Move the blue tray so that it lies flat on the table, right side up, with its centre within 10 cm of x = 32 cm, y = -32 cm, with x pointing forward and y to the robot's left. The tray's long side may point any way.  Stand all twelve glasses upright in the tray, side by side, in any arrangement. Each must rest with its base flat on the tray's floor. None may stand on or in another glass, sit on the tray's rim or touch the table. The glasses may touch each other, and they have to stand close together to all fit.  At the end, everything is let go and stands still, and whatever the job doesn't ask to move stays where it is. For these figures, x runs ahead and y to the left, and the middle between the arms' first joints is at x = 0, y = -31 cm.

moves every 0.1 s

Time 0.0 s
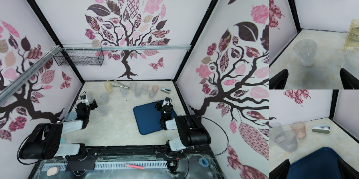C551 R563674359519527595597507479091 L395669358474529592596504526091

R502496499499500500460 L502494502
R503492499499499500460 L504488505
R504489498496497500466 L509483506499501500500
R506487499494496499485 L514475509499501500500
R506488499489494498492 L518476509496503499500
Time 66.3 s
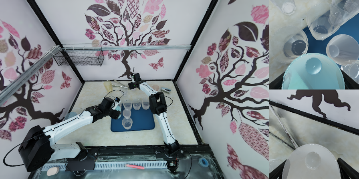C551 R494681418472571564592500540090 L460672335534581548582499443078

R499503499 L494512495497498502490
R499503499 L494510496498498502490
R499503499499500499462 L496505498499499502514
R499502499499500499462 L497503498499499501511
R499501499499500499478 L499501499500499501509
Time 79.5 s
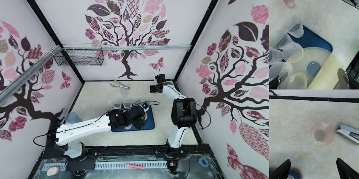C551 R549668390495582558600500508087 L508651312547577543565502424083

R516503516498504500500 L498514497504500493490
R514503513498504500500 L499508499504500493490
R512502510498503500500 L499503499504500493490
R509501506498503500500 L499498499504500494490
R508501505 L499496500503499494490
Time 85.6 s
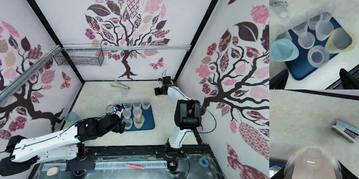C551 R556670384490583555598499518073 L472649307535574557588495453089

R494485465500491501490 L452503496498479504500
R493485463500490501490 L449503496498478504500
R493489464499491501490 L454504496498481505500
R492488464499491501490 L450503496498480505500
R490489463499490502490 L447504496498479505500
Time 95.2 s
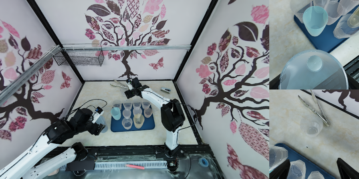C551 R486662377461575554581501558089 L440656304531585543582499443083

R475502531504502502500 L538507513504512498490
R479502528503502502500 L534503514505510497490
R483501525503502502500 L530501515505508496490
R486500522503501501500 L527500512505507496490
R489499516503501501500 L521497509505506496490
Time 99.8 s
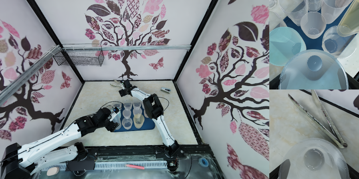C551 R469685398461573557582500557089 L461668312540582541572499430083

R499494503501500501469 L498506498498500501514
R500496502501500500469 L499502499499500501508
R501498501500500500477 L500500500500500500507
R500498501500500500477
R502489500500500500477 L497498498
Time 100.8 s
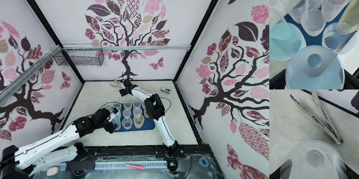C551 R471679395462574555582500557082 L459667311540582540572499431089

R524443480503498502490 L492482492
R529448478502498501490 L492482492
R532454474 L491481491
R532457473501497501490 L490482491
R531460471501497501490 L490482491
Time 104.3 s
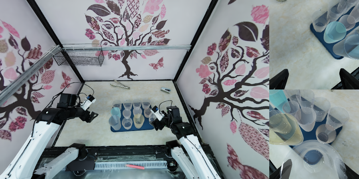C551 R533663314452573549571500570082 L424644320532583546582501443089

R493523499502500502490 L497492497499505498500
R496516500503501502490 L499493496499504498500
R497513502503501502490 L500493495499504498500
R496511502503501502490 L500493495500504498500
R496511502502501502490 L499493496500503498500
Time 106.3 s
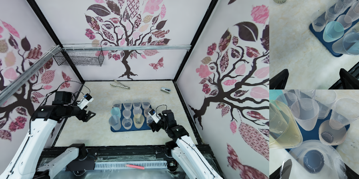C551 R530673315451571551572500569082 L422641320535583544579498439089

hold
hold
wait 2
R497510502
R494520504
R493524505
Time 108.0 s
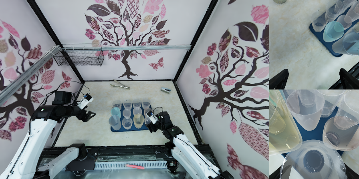C551 R527682316450570550571500570082 L422641320535582544579498439089

R501500501500501499509
R501499501500501499508
hold
R503496498
R504492496
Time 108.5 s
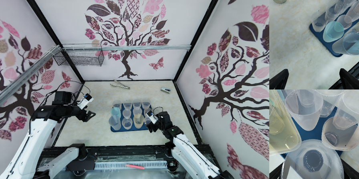C551 R527682317451571551572500570089 L422641320535582544579498439089

R507486492
R509479490
R512472487
R513471482
R520465487496497499500
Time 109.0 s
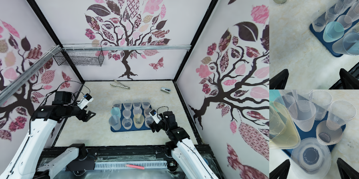C551 R532672315453568556574497567089 L422641320535582544579499439089

R528459494495497499500
R531454503493498498500
R527453506491497498500
R522458507491496498500
R521461508491497499500
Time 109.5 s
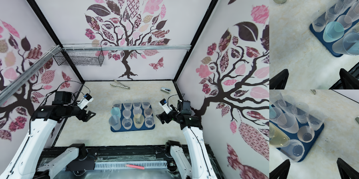C551 R548652324461573556580496560089 L422641320535582544579499439089

R518468504493497500500
R514473501494495501500
R504486494495494502500
R496493489497494503500
R491498488497495504500
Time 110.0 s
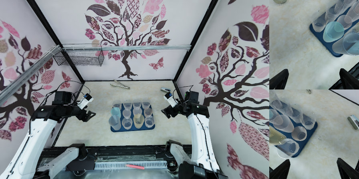C551 R555645328463577552580498560089 L422641320535582544579499439089

R492498490498496504500
R493498491498497504500
R494497492499497503500
R494497494499498503500
R496497496
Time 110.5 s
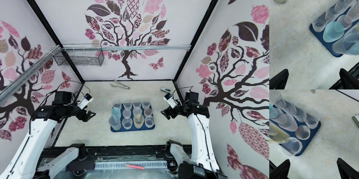C551 R553645325459577549578501562089 L422641320535582544579499439089

R498496498
R500497500
R500498501
hold
hold
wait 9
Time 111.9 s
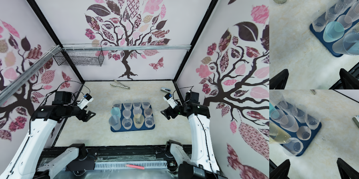C551 R553644325459576550578501563089 L422641320535582544580499439089

hold
hold
hold
hold
hold
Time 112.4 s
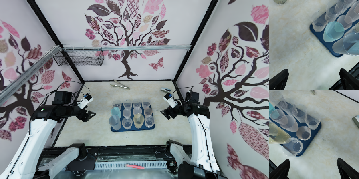C551 R553644325459576550578501563089 L422641320535582544580499439089

done
